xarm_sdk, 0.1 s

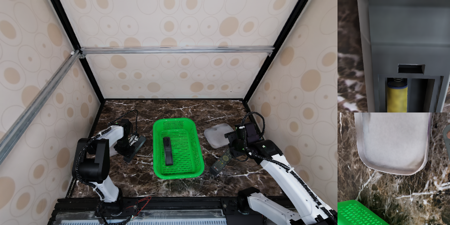R 253 -255 191, 58 4 -81, -77 -29 -57, 72. L 261 299 40, -7 6 -100, -48 -87 -2, 10. Camera -129 65 881, 65 -1 -76, -1 -100 1
right.set_servo_cartesian([253.2, -255.4, 190.7, -145.2, -8.2, -74.9])
right.set_gripper_position(655)
left.set_servo_cartesian([260.7, 298.8, 39.6, -179.1, 5.3, -28.9])
left.set_gripper_position(95)

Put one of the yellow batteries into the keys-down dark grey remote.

right.set_servo_cartesian([253.3, -255.3, 190.8, -145.2, -8.2, -74.8])
left.set_servo_cartesian([260.1, 298.6, 39.8, -179.1, 5.3, -28.9])
left.set_gripper_position(222)
